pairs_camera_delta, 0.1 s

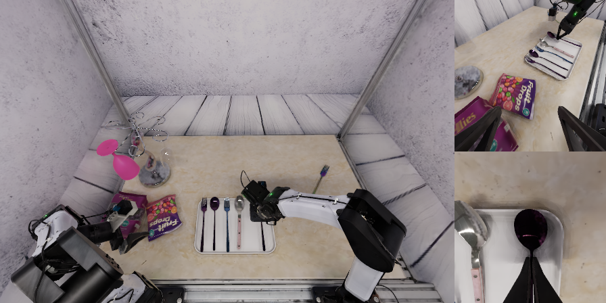R 136 254 804, 1 40 91, 100 -1 -1, 4. L -289 237 658, 68 3 74, 57 61 -55, 84. Camera 800, -1 -66 -75

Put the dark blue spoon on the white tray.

R: position x=+0 y=+6 z=+7 rotation rx=-0.3 ry=+0.6 rz=+0.0 grip=-4 | L: position x=+0 y=+0 z=+0 rotation rx=+0.0 ry=+0.1 rz=-0.1 grip=+1
